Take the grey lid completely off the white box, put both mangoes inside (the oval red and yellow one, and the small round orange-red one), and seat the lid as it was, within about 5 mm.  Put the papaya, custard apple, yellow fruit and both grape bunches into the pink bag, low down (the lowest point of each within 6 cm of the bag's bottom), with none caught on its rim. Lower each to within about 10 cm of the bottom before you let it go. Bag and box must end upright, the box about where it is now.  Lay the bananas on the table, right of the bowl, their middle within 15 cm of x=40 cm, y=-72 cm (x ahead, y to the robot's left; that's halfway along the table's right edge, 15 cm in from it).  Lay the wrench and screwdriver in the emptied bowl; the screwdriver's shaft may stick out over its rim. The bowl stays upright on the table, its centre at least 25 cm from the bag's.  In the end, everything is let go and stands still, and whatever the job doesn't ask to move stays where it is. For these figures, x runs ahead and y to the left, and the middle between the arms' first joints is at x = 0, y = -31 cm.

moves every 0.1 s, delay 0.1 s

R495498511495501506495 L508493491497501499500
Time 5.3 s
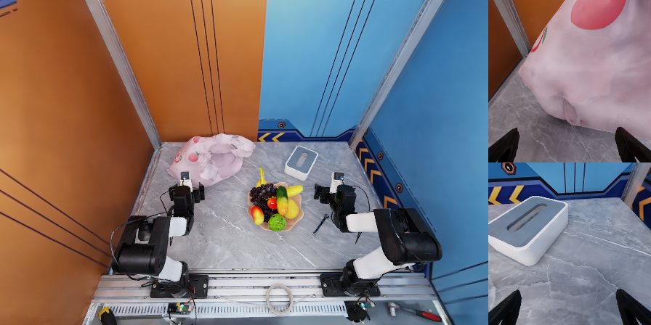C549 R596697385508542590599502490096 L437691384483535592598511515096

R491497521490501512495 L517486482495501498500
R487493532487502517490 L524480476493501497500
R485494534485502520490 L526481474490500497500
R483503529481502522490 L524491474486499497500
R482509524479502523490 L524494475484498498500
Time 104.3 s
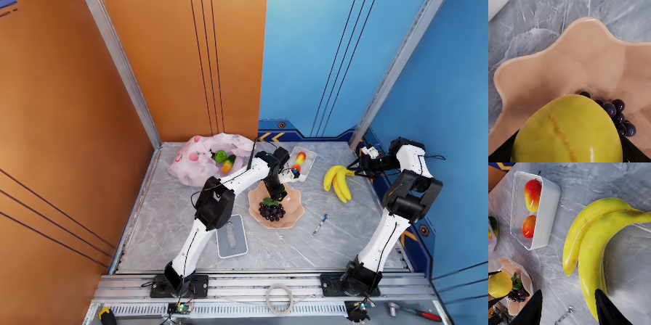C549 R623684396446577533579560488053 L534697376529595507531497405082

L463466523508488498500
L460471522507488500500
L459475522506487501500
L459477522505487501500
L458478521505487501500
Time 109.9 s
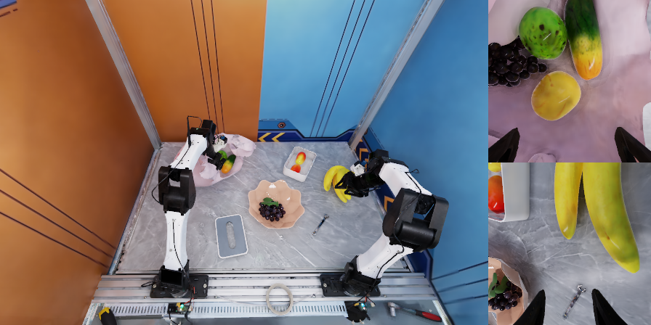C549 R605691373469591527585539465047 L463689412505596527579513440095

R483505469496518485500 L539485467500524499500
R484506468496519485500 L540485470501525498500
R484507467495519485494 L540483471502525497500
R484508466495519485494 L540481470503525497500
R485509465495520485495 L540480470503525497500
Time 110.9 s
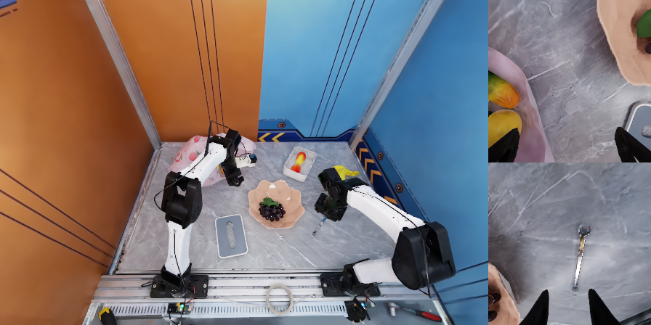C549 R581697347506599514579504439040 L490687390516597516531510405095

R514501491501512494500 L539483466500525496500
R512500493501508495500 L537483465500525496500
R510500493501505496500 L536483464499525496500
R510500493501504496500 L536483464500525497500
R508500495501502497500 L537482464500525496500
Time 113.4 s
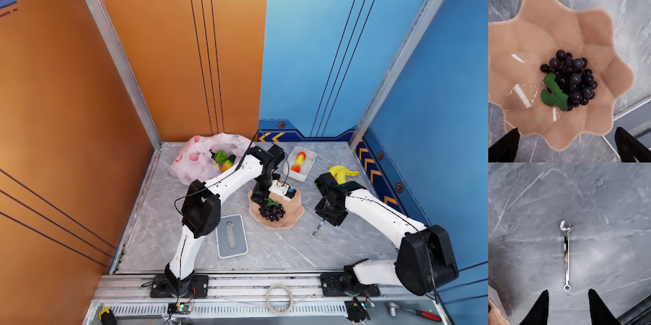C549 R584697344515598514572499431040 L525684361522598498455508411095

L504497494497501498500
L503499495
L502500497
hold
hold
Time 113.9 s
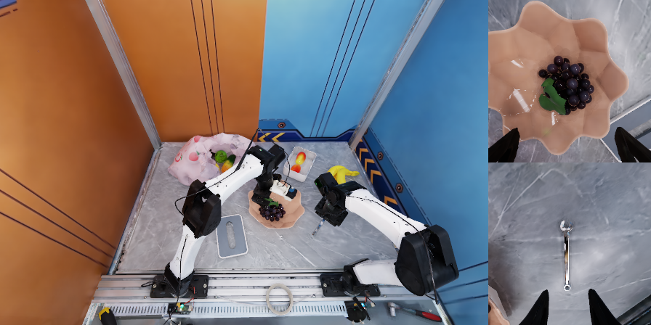C549 R584697344515598514572499431040 L526683360524597495454507412095

hold
hold
R500514503500499500500 L503512499499499502500
R501527506500498500500 L507524497498497504500
R501537508 L509535495497496505500
R500540512500497500500 L509541495496495505500
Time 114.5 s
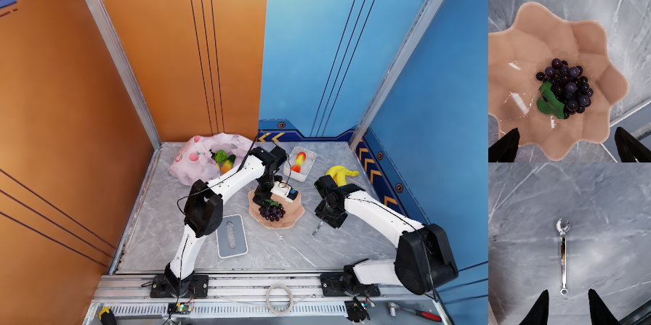C549 R585700343515598513572498431040 L527685359523597493454505412095

R498537513502497501500 L505540497497495505500
R497534513503498501500 L503535501499495504500
R496526511504498501500 L500531503500496502500
R496521511504499501500 L499529504501497501500
R497512510503499501500 L499530504502498501500
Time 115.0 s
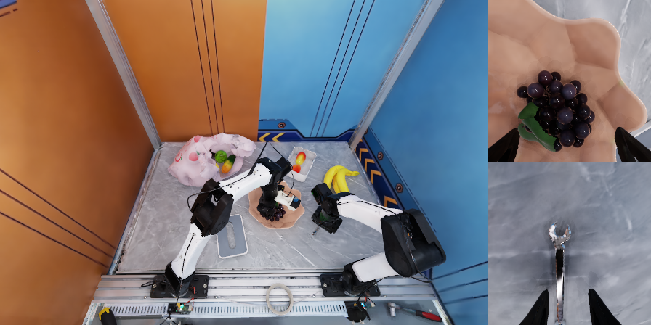C549 R585715344515598511574496433040 L530699356519598488456498410095

R497507508 L499531504502498501500
R498504506 L499523504502498501500
R498504503 L499515504502498501500
R499504502500500500493 L498509503502498501493
R499504501500500500493 L496507502501498502493
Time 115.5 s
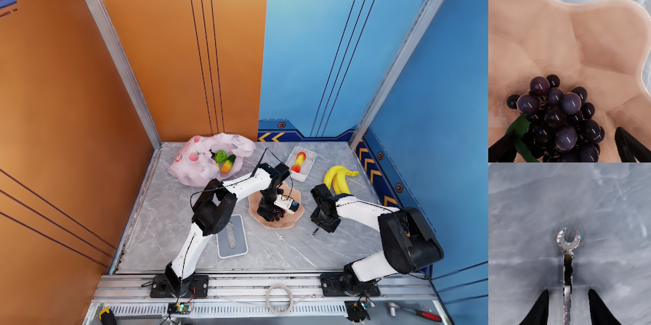C549 R585717346514598514574499433038 L531705357519598489456499410094

R499503501500500500486 L495507501501498502486
R500502500499500500486 L495505500501498502486
R500502498499500499486 L495505500500499502486
R501502497498500499487 L495502500500499502486
R501502497498500499489 L495501500500499502486
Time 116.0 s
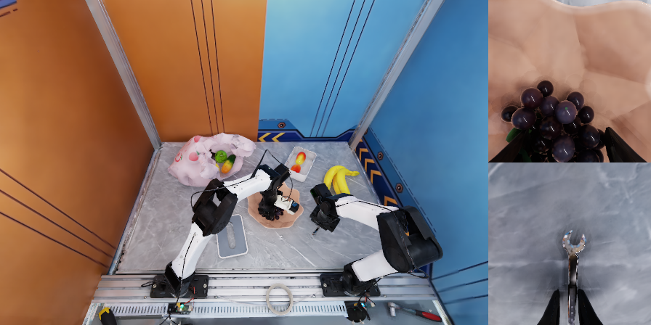C549 R584717347513598516574500433015 L531707357520598490457500410072

R501502497498500499492 L495500500500499502486
R501502497498500499494 L495500500500500502486
R501502497498500499495 L496500500500500502493
R501502497498500499495 L496500499500500501493
R501489497 L496486499500500501493
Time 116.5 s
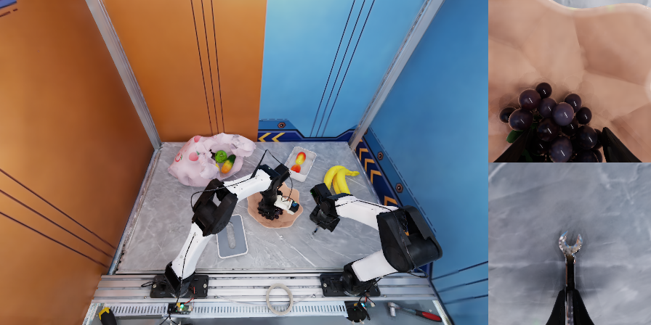C549 R584717347513598516574500433008 L531707357519598490457500410068

R501477497 L496472499
R501465497 L497458499
R499454502 L501445500501500497490
R499461504504500501493 L506441502504500493490
R499474502 L505445500504501491490
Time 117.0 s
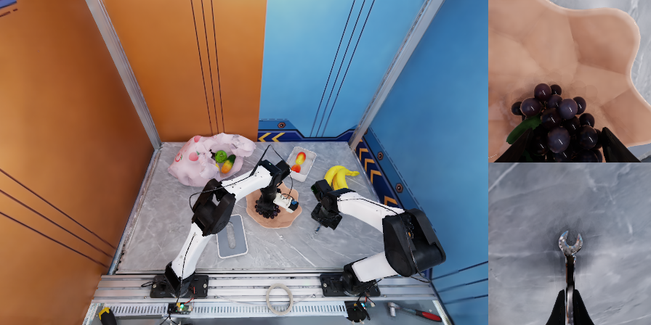C549 R584710346514598512574498433008 L528701357513599489458496409067

R500487499 L505447499505501490490
R500490501 L508454501505501490490
R499490504 L510457502505501489490
R499490505503500501493 L511460503505501490490
R498490506504500501493 L511460503505501490490
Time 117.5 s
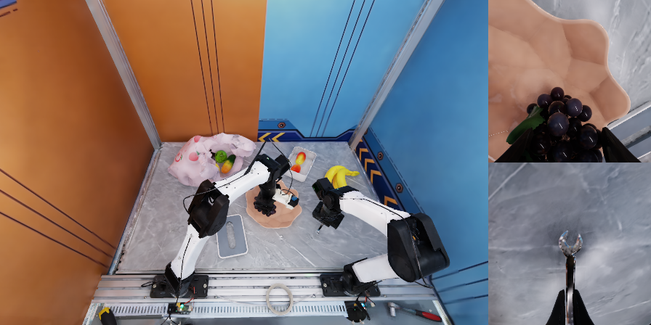C549 R585708345515598511574496433008 L526693355514599490458497409067

R498491506503500501493 L511460503506501489490
R499495504 L511460503506501489490
R500498502 L510461502505501489490
L511462502505501489490
L511463503505501489490
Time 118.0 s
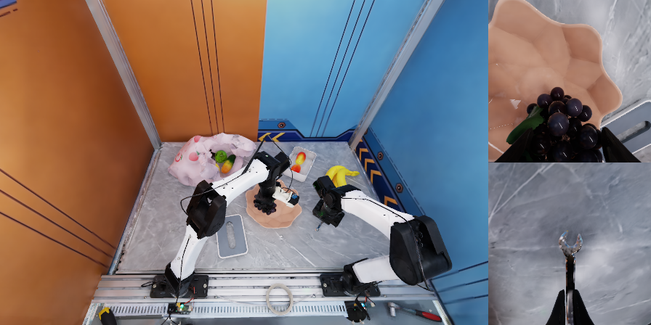C549 R584705346514598514574499433008 L526688355515598491458498409067

L512465503505501489490
L512467503505501489490
L512469503505501489490
L512470503505501489490
L512471503505501490490
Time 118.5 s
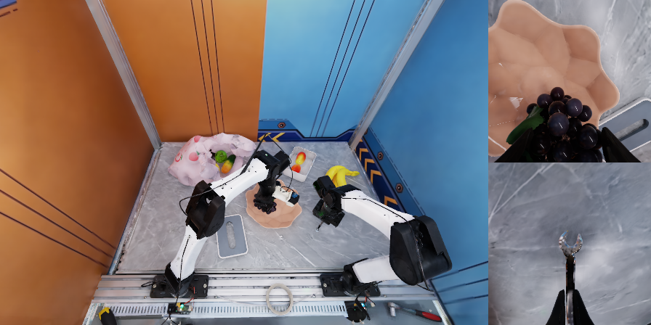C549 R584705346514598514574499433008 L525687355516598492458499409067

L512471503505501490490
L512474503504501490490
L510482502502501493490
L507492501501501496490
L504501501
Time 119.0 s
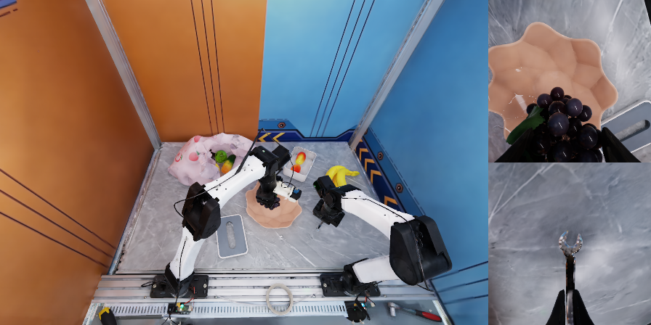C549 R585705346514598514574499433008 L527679356523597496458506409067

L501506500
L501506500
L500506499
L500506499
L500506499
L500506500
L499506500
L499506500
L500506499
L500504500
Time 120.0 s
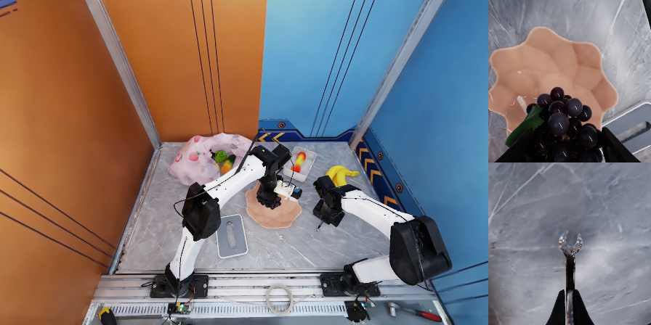C549 R585705346514598514574499433008 L528678356525597496458507409067

L500503500
L500503500
L500503500
hold
hold
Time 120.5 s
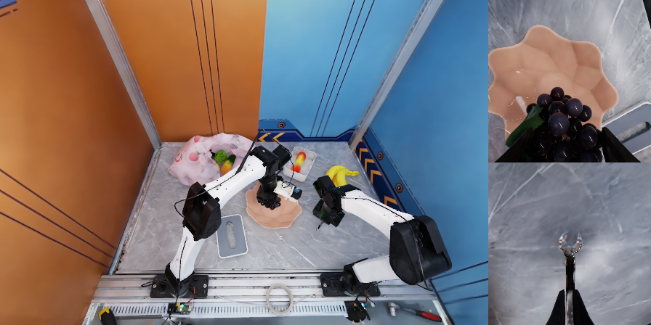C549 R585705346514598514574499433008 L528679356524597496458506409067

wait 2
L488499508500495500490
L475498516501489500490
R488494504 L465495523501484500490
R476488509 L460486528503480499490
R465483512 L461476529506480497490
